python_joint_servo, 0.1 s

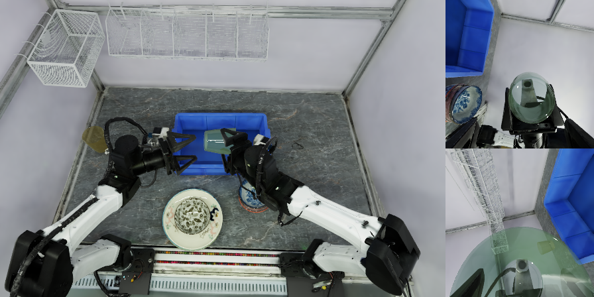R joints 49 73 47 11 14 102, 306 -14 267, 80 55 -24, -28 -1 -96, 78. L joints -18 65 33 23 46 -91, 283 84 257, 42 -90 -12, 19 -4 98, 87. Camera -104 -15 930, 50 1 -86, 3 -100 1
right.servo_j([0.859, 1.276, 0.819, 0.197, 0.244, 1.775])
right.gripper.move(0.078)
left.servo_j([-0.307, 1.141, 0.581, 0.400, 0.807, -1.595])
left.gripper.move(0.087)

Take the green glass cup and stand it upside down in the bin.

right.servo_j([0.877, 1.305, 0.811, 0.284, 0.244, 1.770])
right.gripper.move(0.037)
left.servo_j([-0.300, 1.151, 0.573, 0.517, 0.843, -1.624])
left.gripper.move(0.088)
